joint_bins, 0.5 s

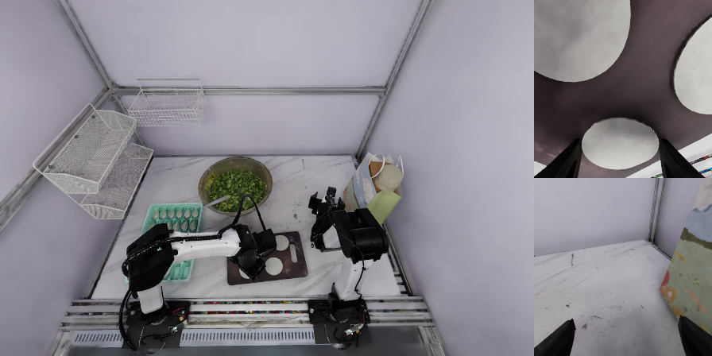R joints 6 105 24 68 25 4, 412 -328 83, 92 -33 -19, -33 -94 2, 93. L joints -65 107 72 -56 -1 -25, 136 5 27, -1 2 -100, -65 -76 -1, 65. Camera -131 -60 876, 64 -1 -77, -1 -100 0

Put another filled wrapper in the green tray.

128 128 128 128 128 128 255 128 125 135 119 128 128 171
